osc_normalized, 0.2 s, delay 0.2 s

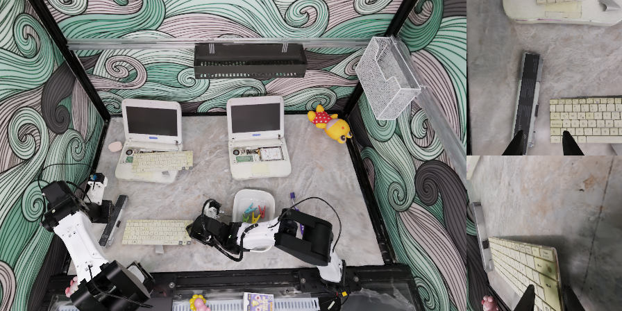R 181 161 28, 34 66 -67, -18 -66 -73, 25. L 220 423 158, 46 -4 -88, -8 -100 0, 33. Camera -111 33 987, 53 -3 -84, -3 -100 1

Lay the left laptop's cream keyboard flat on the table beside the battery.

[0.007, -0.014, 0.101, -0.008, 0.015, -0.008, 0.27, 0.000, 0.000, 0.000, 0.000, 0.000, 0.000, 0.26]
